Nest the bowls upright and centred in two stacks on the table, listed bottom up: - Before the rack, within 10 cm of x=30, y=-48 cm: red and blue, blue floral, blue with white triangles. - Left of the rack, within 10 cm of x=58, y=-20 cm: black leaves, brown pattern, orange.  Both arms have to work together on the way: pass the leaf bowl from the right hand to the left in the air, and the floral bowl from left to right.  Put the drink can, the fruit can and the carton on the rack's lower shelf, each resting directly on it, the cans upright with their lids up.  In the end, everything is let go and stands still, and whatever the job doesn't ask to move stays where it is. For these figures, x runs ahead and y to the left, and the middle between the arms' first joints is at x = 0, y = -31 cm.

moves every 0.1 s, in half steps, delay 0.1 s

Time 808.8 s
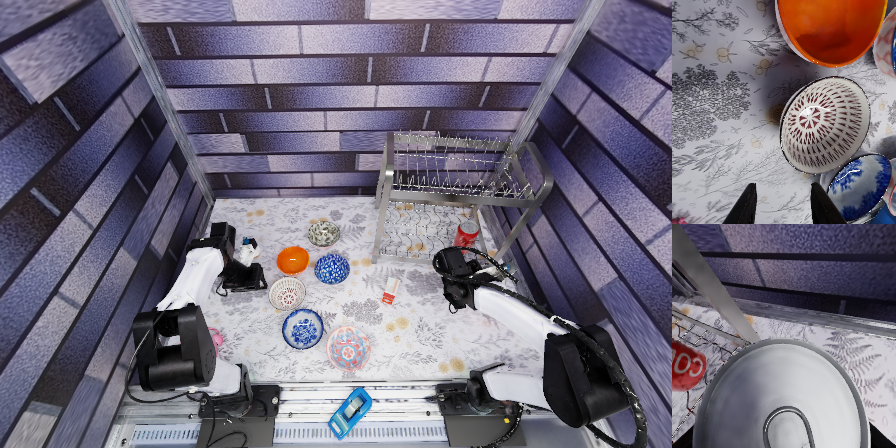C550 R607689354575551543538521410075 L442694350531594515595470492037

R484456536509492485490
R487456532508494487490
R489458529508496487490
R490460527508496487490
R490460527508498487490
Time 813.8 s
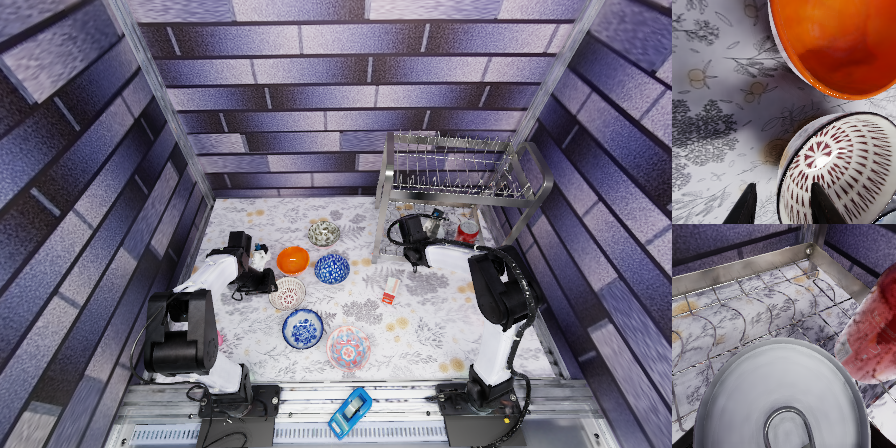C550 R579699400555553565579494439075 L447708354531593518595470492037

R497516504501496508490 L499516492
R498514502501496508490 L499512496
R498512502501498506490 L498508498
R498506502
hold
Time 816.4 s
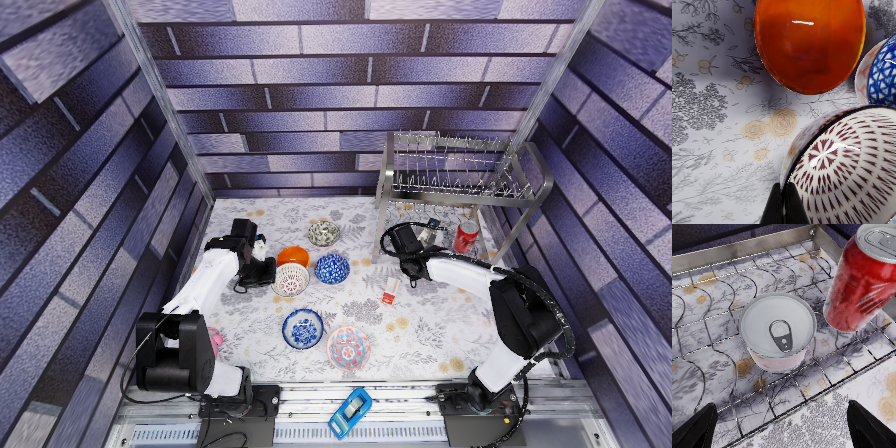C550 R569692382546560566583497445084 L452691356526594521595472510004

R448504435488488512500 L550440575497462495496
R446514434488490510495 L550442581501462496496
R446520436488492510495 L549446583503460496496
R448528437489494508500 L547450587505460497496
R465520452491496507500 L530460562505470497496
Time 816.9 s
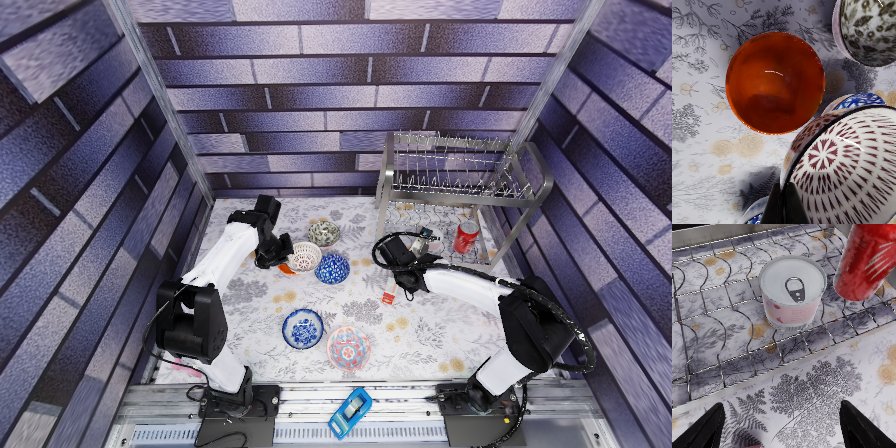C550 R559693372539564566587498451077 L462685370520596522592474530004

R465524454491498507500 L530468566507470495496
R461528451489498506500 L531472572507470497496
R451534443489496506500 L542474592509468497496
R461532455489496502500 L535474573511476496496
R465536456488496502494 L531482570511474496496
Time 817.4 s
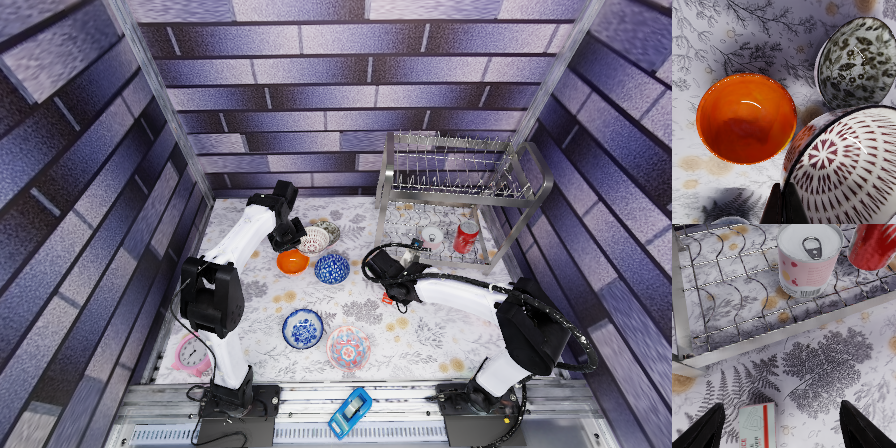C550 R551696365535566566588500453077 L468686381515596523586476544004

R465536456488496502494 L525484569511474496496
R459536451488494502500 L529486584513474496496
R463534453486494502500 L528488574513478496496
R472530461488496500500 L524488561511482498496
R479526466488498500500 L520482554512484498496
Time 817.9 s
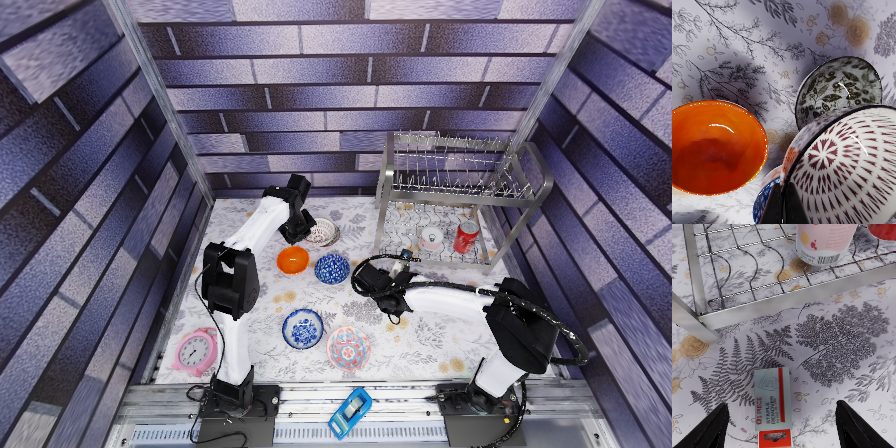C550 R544700358531569566590501456071 L472690392511596525579477556004

R481522468490498500500 L516480551513486496496
R482520473490498500500 L513480543513488496496
R484516475490496500500 L512480538512490498496
R485516477490496498500 L512478536512492498496
R485516477490496498500 L514478539512494498496
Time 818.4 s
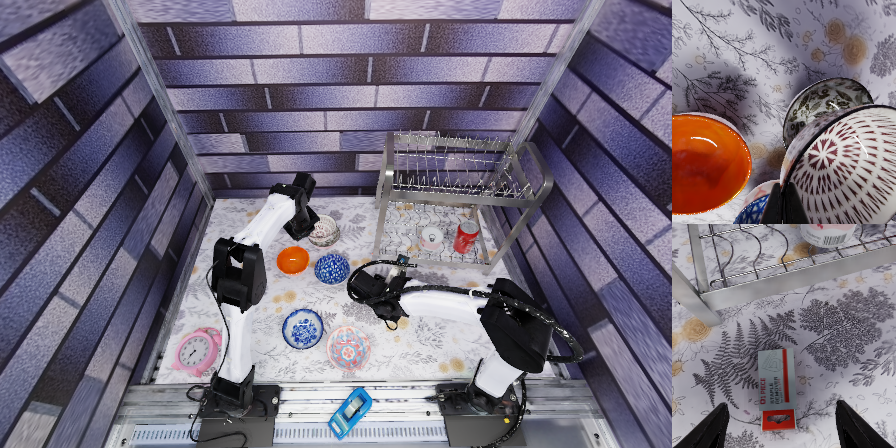C550 R541702355530570565590501457071 L474692397508596526576477561004

R484516475490496498500 L514478537513494496496
R485516477490496498500 L513478534511494498496
R489514480490498498500 L512476528511496498496
R492512485490498498500 L510472526513496496496
R494510487490498498500 L509472520513498496496
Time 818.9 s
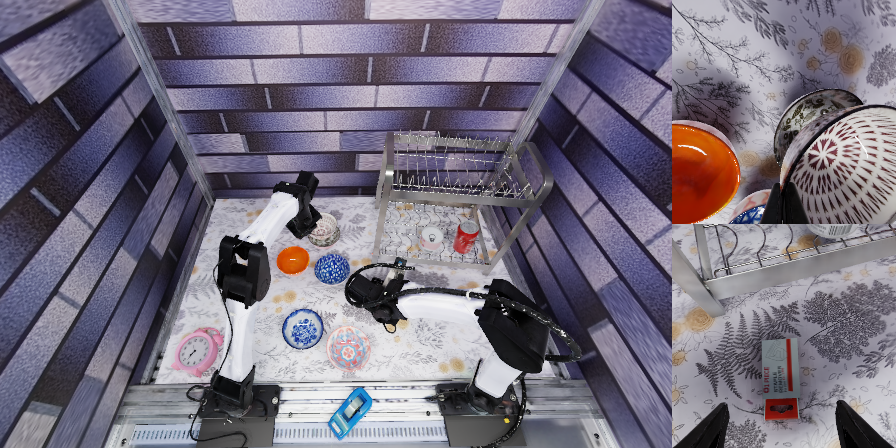C550 R540703354529570565591501458071 L474693400507596526574477563004

R492508487492498499500 L509472520511498496496
R494508489492498499500 L509472520511500496496
R493506491494498499500 L509472520513500496496
R495502495 L507474517511500498496
R496500497 L506478515509500497496
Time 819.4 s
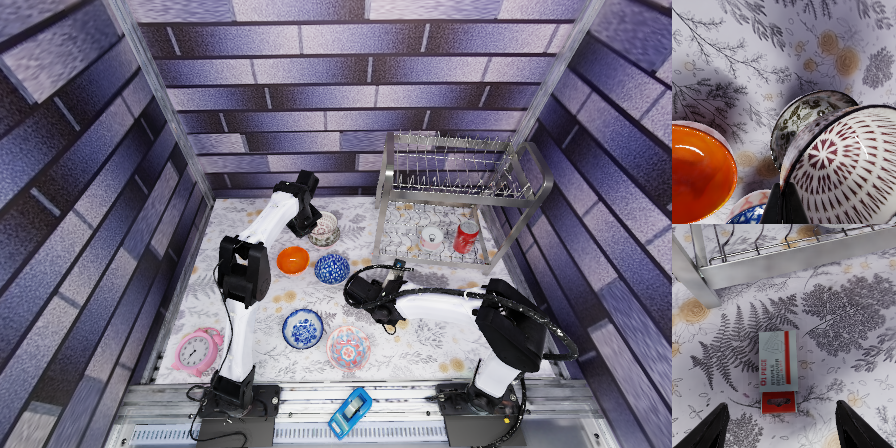C550 R540705352529572562591499459071 L475692401507596528574476563004

L504480513509500497496
L503488509
L502496502
hold
hold
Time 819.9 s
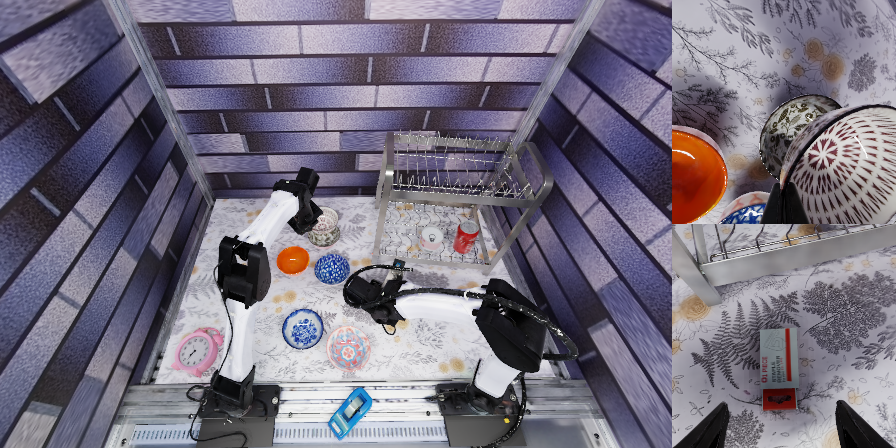C550 R539705352529573562591499459071 L476690403508595531573473562004

hold
R495516517504500503500 L503514505504500499496
R490534535505498507500 L507528509506500499496
R499548542503498505500 L505546505
R512552540 L504546499502500500496
R523546534500498498500 L502536498
R515532523 L502516502
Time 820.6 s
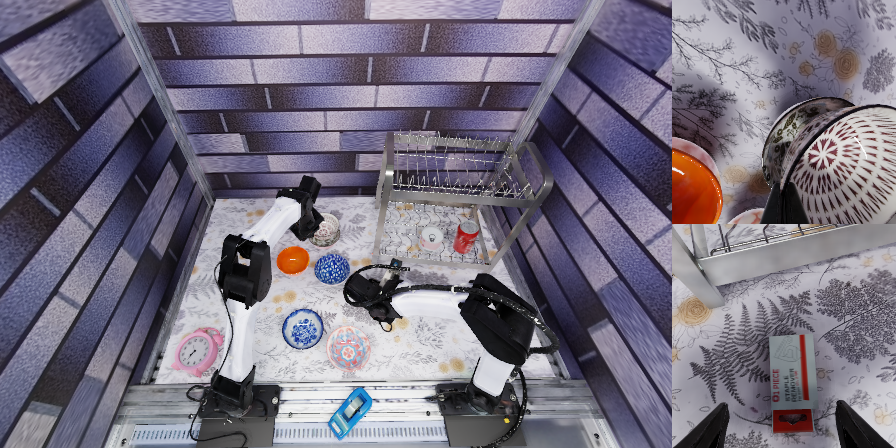C550 R539711357528573563591501459071 L476698403508595531574474562004

R513526518 L502510502
R514522516 L500508502502500498496
R520526515498500498500 L498512498
R520526513 L499512496
R518524513 L497516493
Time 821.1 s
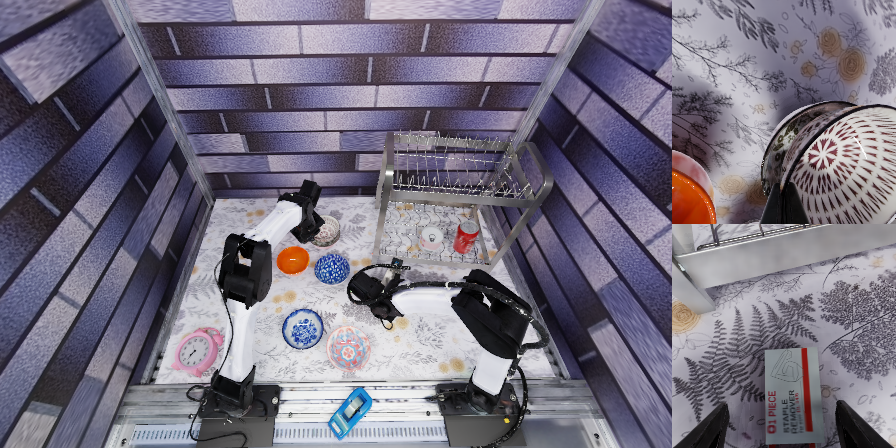C550 R540715360528572563591500459071 L477702403508594532573473562004

R516522511 L497516491
R518522511497498495500 L497516493
R519522507 L499510494
R517518505 L499504496
R514514502
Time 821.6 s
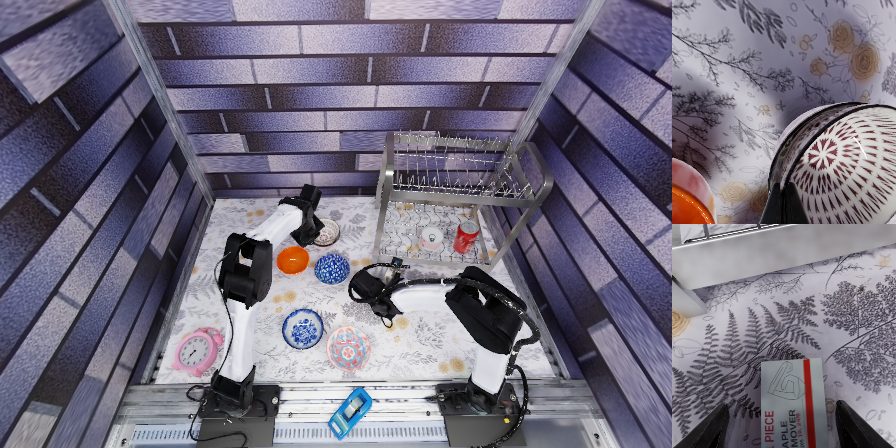C550 R541717362529573563591499460071 L476705403508595531574473562004

R514510500 L499498496
R514510500 L499498496
R514510498 L499498496
R514510498 L499496496
R512510500 L499494496
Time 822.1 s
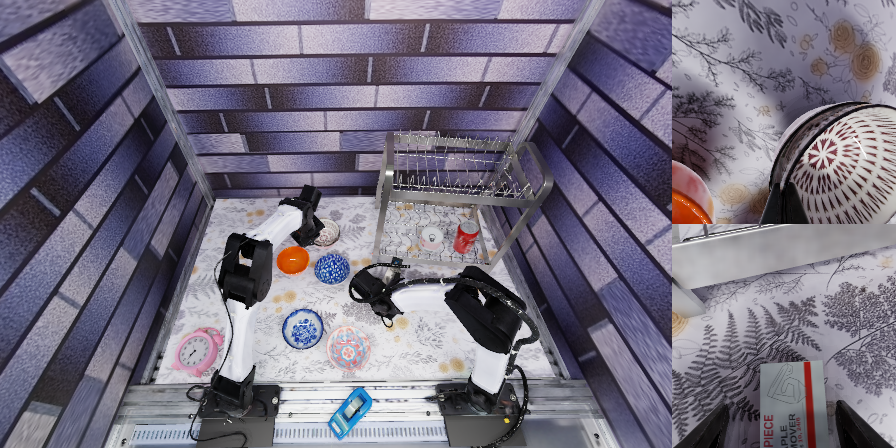C550 R542718362529573563592499460071 L476706402508595532574473562004

R506506501 L498494498
L500494498
L500494500
L500494500
hold
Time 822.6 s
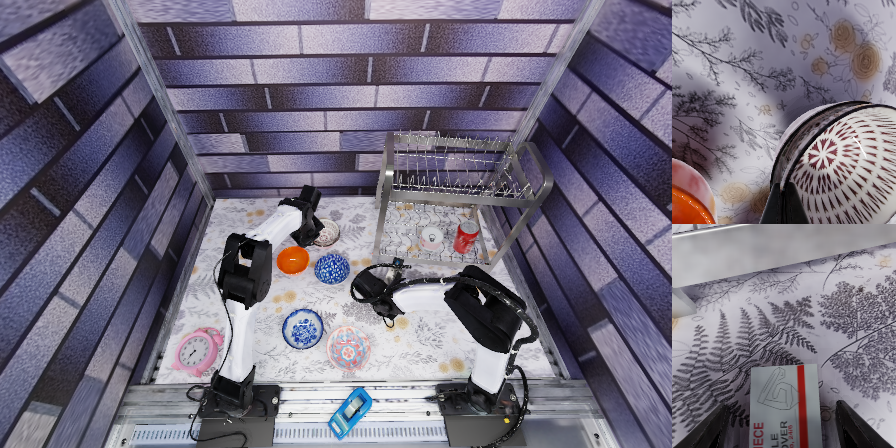C550 R543719362529573562592498460071 L476705402508594532574473562004

hold
hold
hold
R502500498500502500460 L500500498498500500534
R502500498500502500460 L500500498498500500534
R502500498500502500476 L500500500498500502524
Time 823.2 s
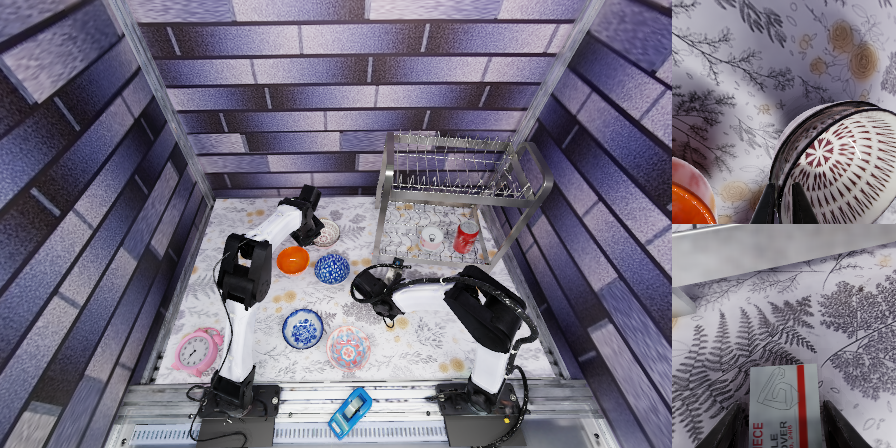C550 R543719362529573562592498460044 L476705402509594532573472562025

L500506498
L498512498
L497518493493500503500
L497520493493500503500
R505484497498500498500 L494494485
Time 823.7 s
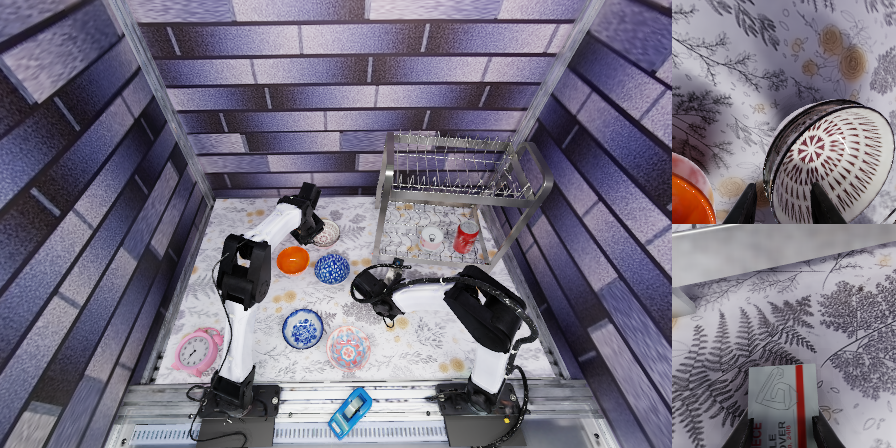C550 R543719362529573562592498460032 L477703403509594533573471562037

R510470491495500493500 L491468478
R500444502500496498500 L477450458500498502500
R488416514507494505500 L463430443
R485408528514490510500 L451440427504496501500
R488410539516488511500 L444464422502496502500
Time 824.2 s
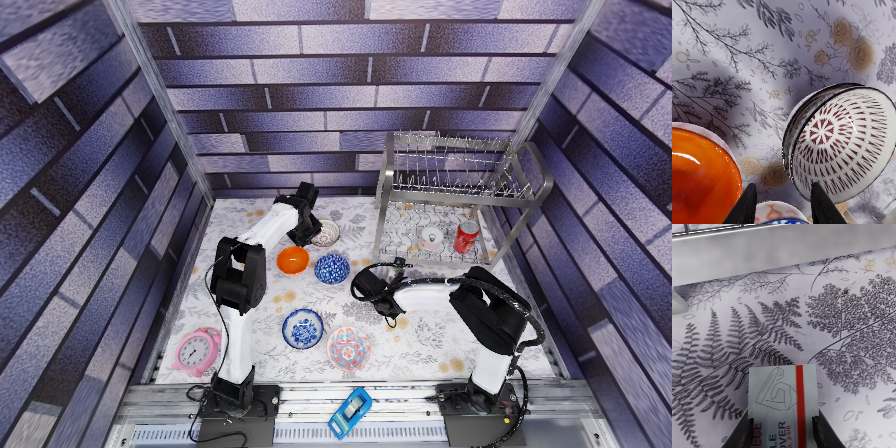C550 R544714362530573562592496461032 L474695395509594532573472562037

R500422538515486509500 L436496421495496505500
R497442532513486506500 L448514445495496505500
R499448528513486504500 L450512449497498506500
R504456525512484502500 L452506448499500506500
R508458526512484502500 L449502441
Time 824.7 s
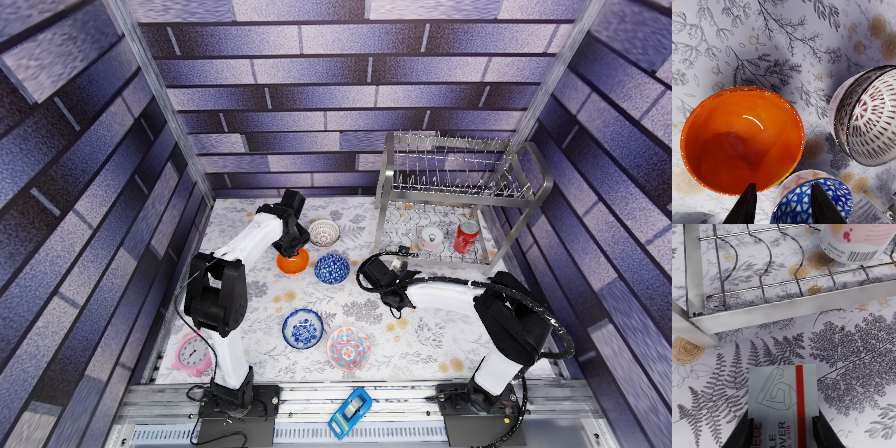C550 R546706366526570566594499465032 L465694382506596529571475565037

R506456525512486504500 L453496452501500504500
R500456524513486504500 L460498461
R494456523513488506500 L465504468
R494460521511488506500 L469510469499500504500
R495462519511490506500 L474508475
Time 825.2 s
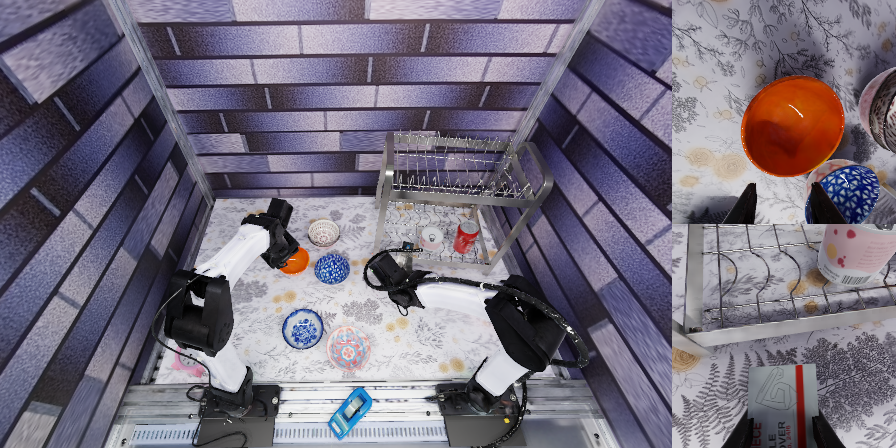C550 R549704368523569569595498470032 L458693373505596529571476567037

R495464517511492506500 L477506480
R493464515511492506500 L479506482
R493464517511492506500 L479506480
R495462517513492506500 L481506481
R495464517513494508500 L481506483499502504500
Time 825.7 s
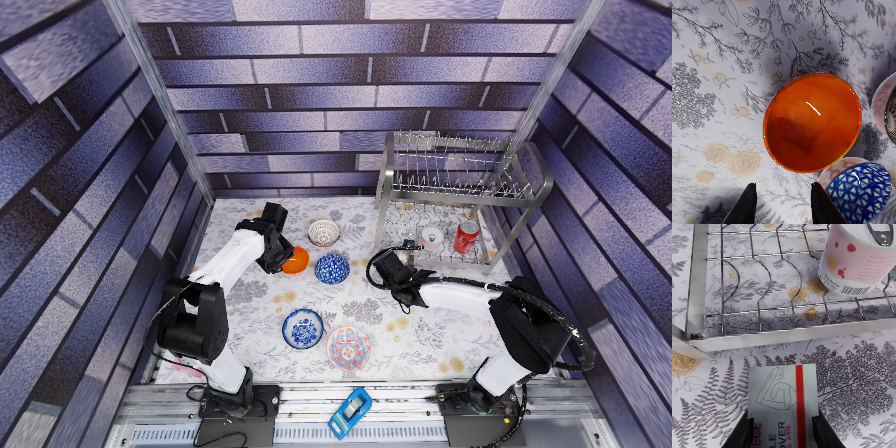C550 R550703370521568570596497473032 L455693369504596528570477567037

R491464515511494508500 L486506488
R490466514511496508500 L487506492
R488466512511496508500 L489508492
R488466512511496508500 L489508492
R488466512511496508500 L489508492
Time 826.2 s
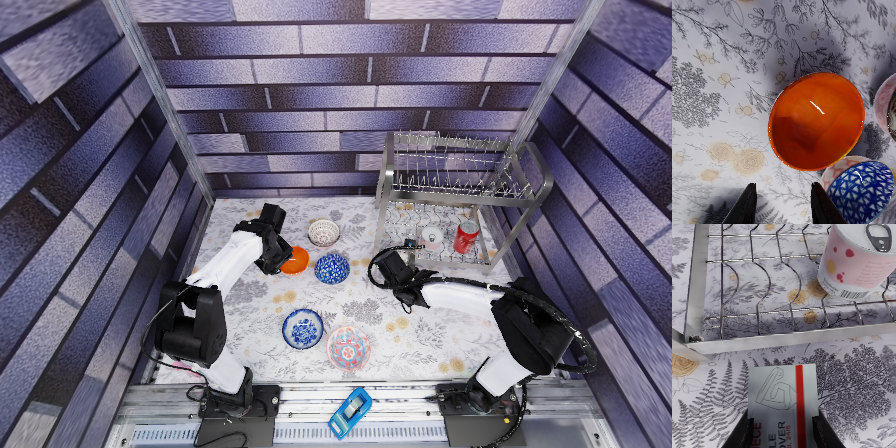C550 R550702370521568570597497474032 L455693369504596529570477567037

R490470511509498508500 L489508492
R492480509507498505500 L489506492
R495492505 L493504495
R497496504 L496500499
hold
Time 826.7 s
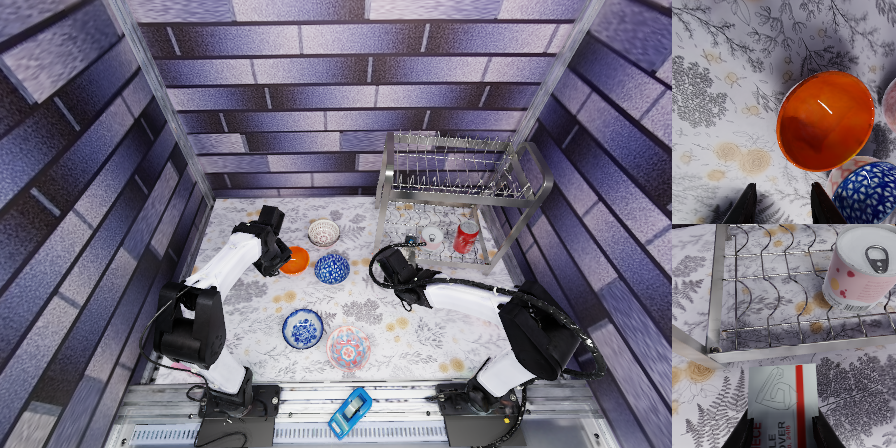C550 R549699371517565574597502476032 L454694368504596528571478567037

hold
hold
R498482522504486503500 L494522521506500499500
R495466544507472505500 L490546539509500497500
R504450563510462502500 L488570539504500499500
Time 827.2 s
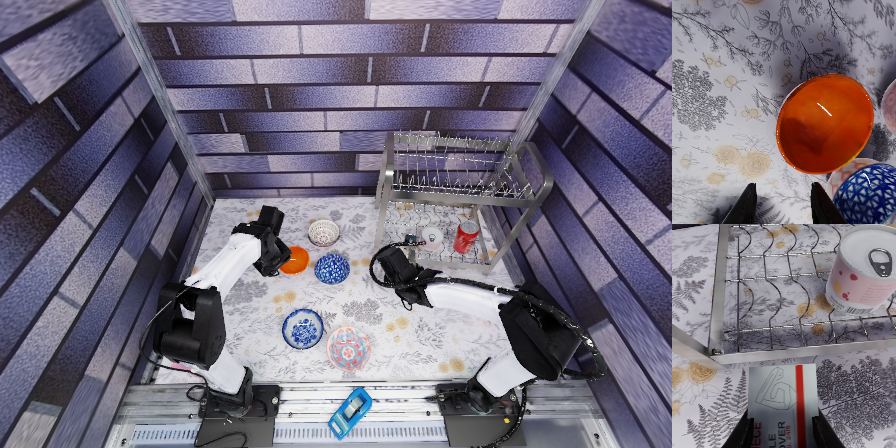C550 R549698373515565574598502478032 L453695369503596529571477566037

R507446570512456498500 L492584535498500500500
R506452574513452494500 L502580525
R501454579513450494500 L505566519
R488460561513460496500 L506540515
R477470565512460498500 L504524513
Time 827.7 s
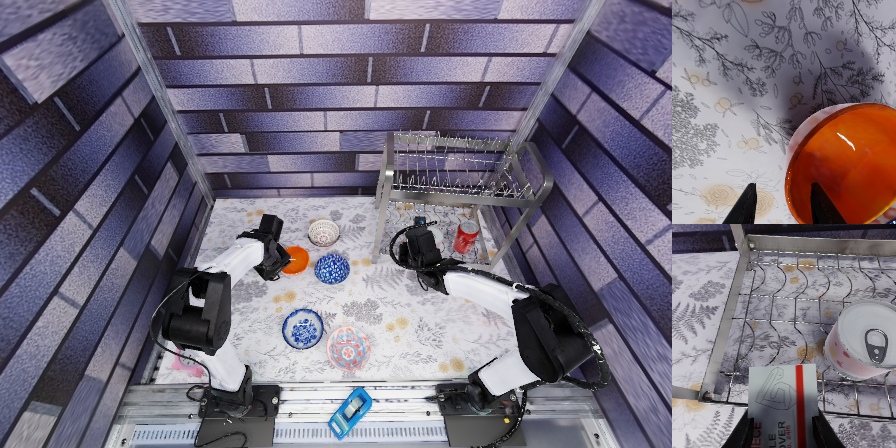C550 R557689387500561579600502499032 L451707373502595530571477567037

R476490569509460495500 L505516509
R472526570501460494500 L504518503
R475548569495462493500 L502518500494500499500
R463562555489462494500 L502520498492500499500
R459564542485464495500 L502516498494500499500
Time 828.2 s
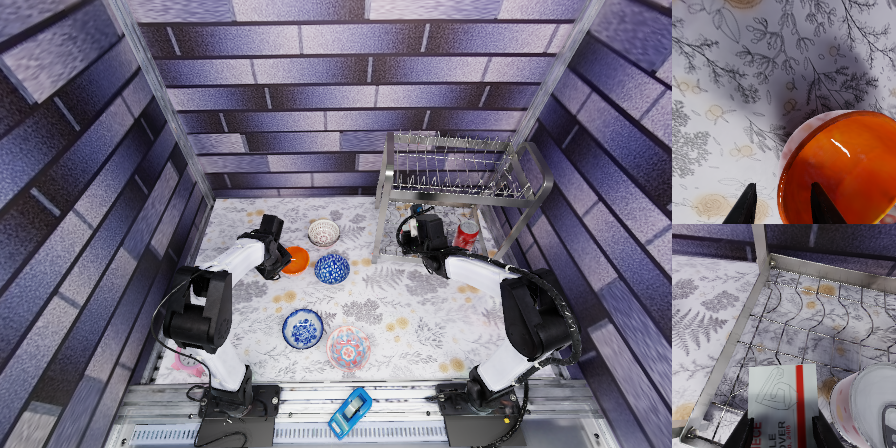C550 R556692398488562578599499516032 L451707374503595531571477566037

R465542527488474498500 L502508500
R469530517488478498500 L504498503
R472524510484480497500 L504496503
R470520511482480497500 L504496503
R470520507482482497500 L502498502
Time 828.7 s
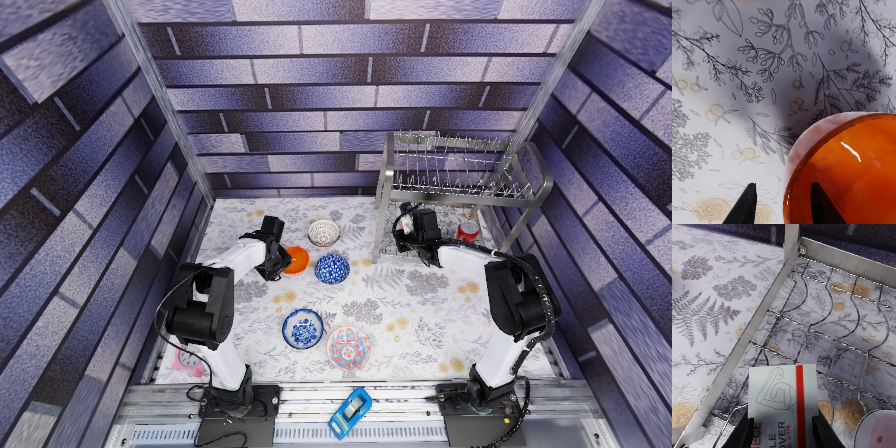C550 R551697403479567572595498530032 L451709373503596529571478567037

R478536498482486497500 L502498502
R483548493484490497500
R487556490484492497500
R489552492488494498500
R489546494490494500500
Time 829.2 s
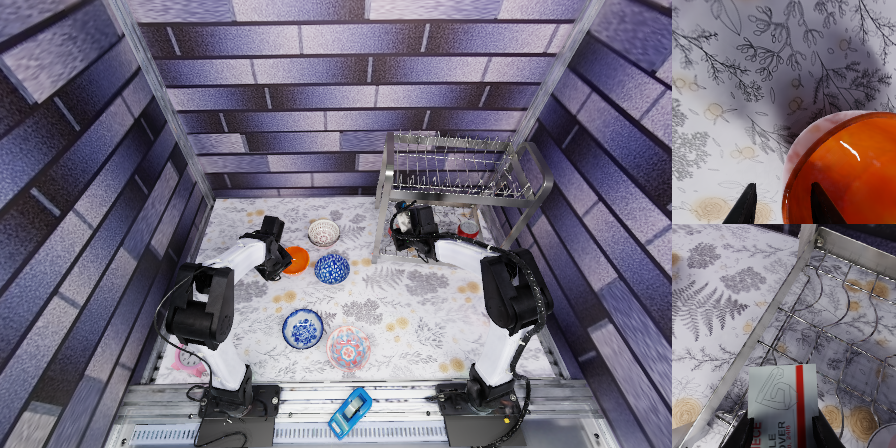C550 R549700403477571567594498535032 L451709373503596529571478567037

R489544494490494500500
R489546494490494500500
R489546494492496501500
R491540494494496501500
R491534494494496501500
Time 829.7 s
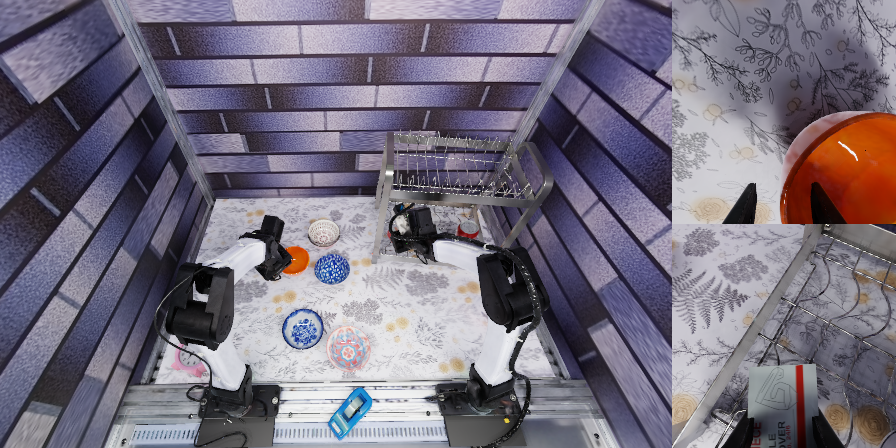C550 R549703403476572565593498536032 L451709374503596529571478567037

R491532494494496501500
R491532492494496501500
R491532494494496501500
R491532492494496501500
R491530492494498501500
